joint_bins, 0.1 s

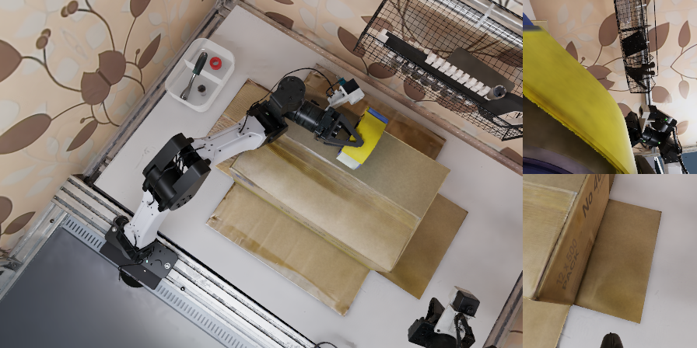R joints -20 54 55 -51 -23 -26, 264 -332 227, 68 17 -71, 24 -97 0, 0. L joints -18 129 94 37 71 -82, 469 -19 254, 1 -100 1, -20 1 98, 30. Camera 157 21 1065, 17 12 -98, 54 -84 -1

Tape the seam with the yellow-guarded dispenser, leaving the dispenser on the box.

128 128 128 128 128 128 0 128 129 127 131 128 128 0
